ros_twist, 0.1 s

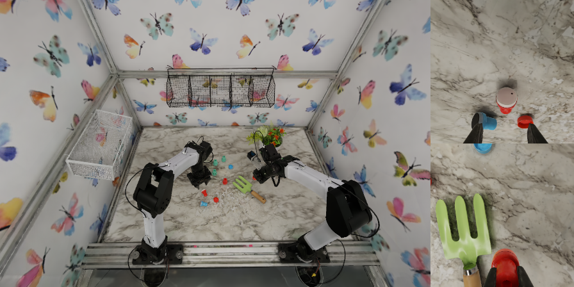R 325 -146 89, 32 23 -92, 60 -80 1, 17. L 284 131 72, -13 -9 -99, 51 -86 1, 42. Camera -128 75 887, 64 -1 -77, -1 -100 1

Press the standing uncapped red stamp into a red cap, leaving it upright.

right_twist: {linear: {x: 0.009, y: -0.024, z: -0.029}, angular: {x: 0.00, y: 0.00, z: 0.00}}
right_gripper: {position: 0.000}
left_twist: {linear: {x: 0.000, y: -0.001, z: -0.006}, angular: {x: 0.00, y: 0.00, z: 0.00}}
left_gripper: {position: 0.042}
